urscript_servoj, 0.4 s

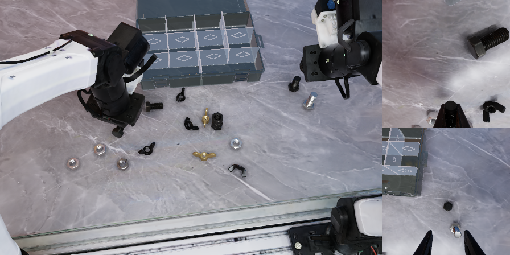R joints -1 72 52 -34 0 -1, 327 -308 134, 58 -1 -82, 0 -100 0, 40. L joints -36 107 76 -52 -3 -10, 299 99 48, 12 0 -99, -44 -90 -5, 15. Camera -101 6 706, 48 -7 -87, -14 -99 0
servoj([-0.0100, 1.2603, 0.8993, -0.5902, -0.0014, -0.0149]) # right
rq_move(148) # right
servoj([-0.6297, 1.8722, 1.3291, -0.9151, -0.0512, -0.1668]) # left
rq_move(214) # left

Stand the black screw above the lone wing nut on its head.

rq_move(147) # right
servoj([-0.3976, 1.6220, 1.0198, -0.5118, 0.2249, -0.0578]) # left
rq_move(225) # left
